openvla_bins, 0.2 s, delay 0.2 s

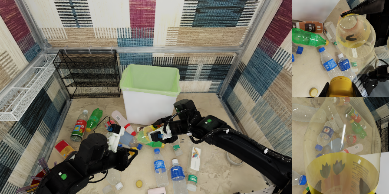R 37 151 650, -78 27 57, -27 -96 9, 53. L -53 214 571, 70 3 72, 72 -12 -69, 29. Camera 804, 1 -70 -71

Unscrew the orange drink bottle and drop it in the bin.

129 109 119 144 134 132 35 130 134 133 128 124 139 0
